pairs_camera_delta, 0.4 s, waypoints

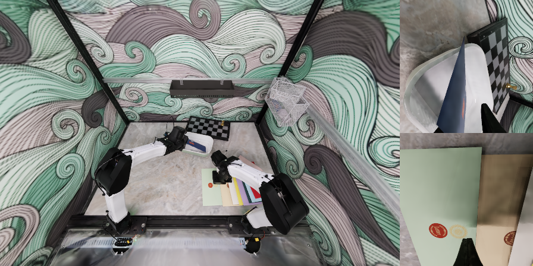R 112 288 757, -9 61 78, 100 4 9, 0. L -100 47 860, 22 -9 97, 41 -89 -18, 29. Camera 801, 0 -65 -76

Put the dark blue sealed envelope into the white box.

R: position x=+8 y=+16 z=+4 rotation rx=-2.6 ry=+1.3 rz=-0.6 | L: position x=+13 y=+5 z=-59 rotation rx=+0.9 ry=+7.5 rz=+3.6 grip=+2
